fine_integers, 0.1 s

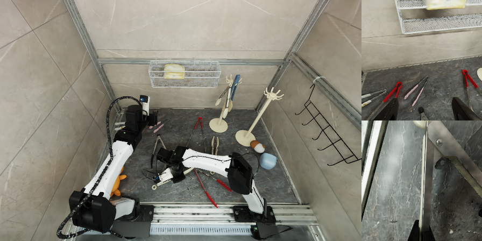R 154 103 73, -9 12 -99, 91 42 -3, 5. L 412 230 327, 92 -16 -36, -17 -98 0, 66. Camera -114 72 885, 64 0 -77, 1 -100 1
15387,10346,7323,-16190,-25209,-833,520,41246,23016,32714,24953,-2168,17210,6586

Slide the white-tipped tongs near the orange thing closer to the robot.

13646,11405,9340,-19412,-22905,-2412,0,41235,23017,32737,24937,-2167,17230,6710
